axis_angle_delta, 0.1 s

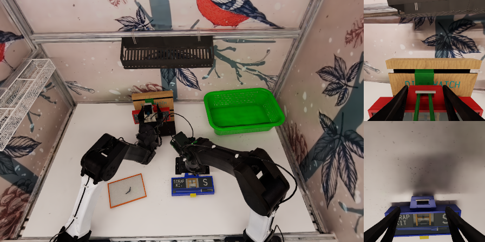R 289 -99 53, 22 -1 -98, -1 -100 0, 82. L 556 86 161, 98 10 17, 10 -99 0, 63. Camera -116 -58 876, 63 0 -77, -2 -100 -1

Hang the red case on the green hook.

right position: 0.0 0.0 0.0; gripper: 8.2
left position: 0.0 0.0 0.0; gripper: 8.4
